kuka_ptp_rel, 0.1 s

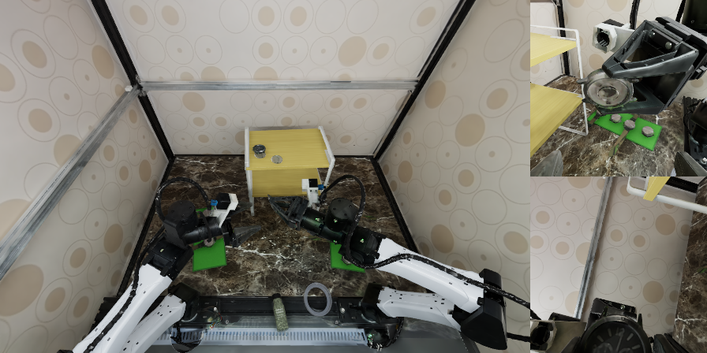R joints 56 61 48 12 -6 73, 214 21 353, 49 87 -4, 21 -16 -96, 47. L joints -25 40 39 -6 46 3, 183 87 335, 32 -94 -8, -94 -33 5, 77. Camera -119 53 876, 64 0 -77, 0 -100 1

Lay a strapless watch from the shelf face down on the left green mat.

R: PTP_REL {A1 0.59, A2 0.02, A3 -1.03, A4 1.90, A5 0.73, A6 1.24}
R: GRIP(41.4)
L: PTP_REL {A1 -0.61, A2 0.23, A3 0.52, A4 -0.44, A5 -0.53, A6 0.14}
L: GRIP(77.4)
